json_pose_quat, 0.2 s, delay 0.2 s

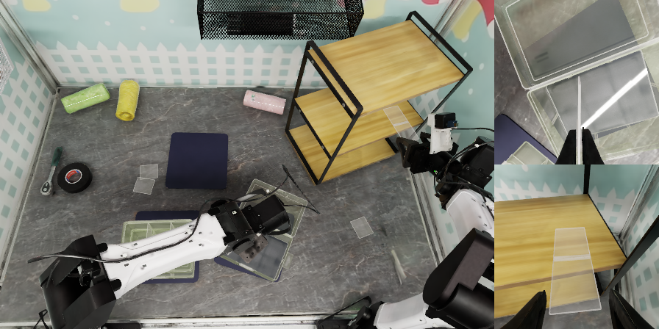R 435 -458 181, 89 19 -42, 21 -98 0, 62. L 215 -35 83, 24 -11 -97, -73 -68 -10, 7. Camera -5 -3 863, 47 -5 -88, -2 -100 4
{"right": {"position": [0.435, -0.458, 0.181], "rotation": [0.058, -0.837, -0.088, -0.537], "gripper": 0.062}, "left": {"position": [0.215, -0.035, 0.083], "rotation": [0.002, 0.906, -0.401, 0.132], "gripper": 0.007}}

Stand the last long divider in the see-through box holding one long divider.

{"right": {"gripper": 0.058}, "left": {"rotation": [0.003, 0.906, -0.402, 0.133], "gripper": 0.000}}
